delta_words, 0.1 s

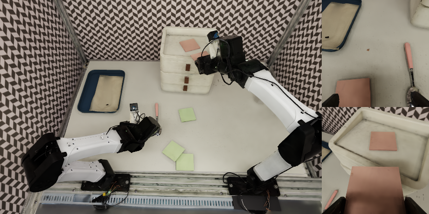R 169 557 614, -31 53 79, 93 1 36, 75. L -123 761 444, -11 58 81, 99 0 14, 93. Camera 859, -2 82 57, 100 2 0

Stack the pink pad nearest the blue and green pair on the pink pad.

R left 4 up 2 away 34 tipnear 1 cw 1 tipright 1 close 41 L left 26 down 23 near 15 tipaway 2 ccw 3 tipleft 1 open 1
